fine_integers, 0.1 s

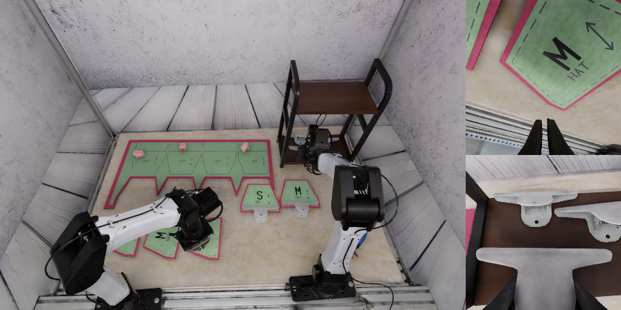R 484 -366 81, 68 -10 -73, -16 -99 -1, 49. L 140 75 68, -17 -9 -98, 50 -87 0, 4. Camera -135 -36 892, 62 -2 -79, -7 -100 -3
48367,-36561,8127,28644,-2336,11364,4886,13951,7522,6804,29780,7892,-2883,429

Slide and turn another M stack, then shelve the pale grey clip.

49157,-35978,7189,28849,-2475,10594,3482,13951,7522,6804,29777,7890,-2880,347
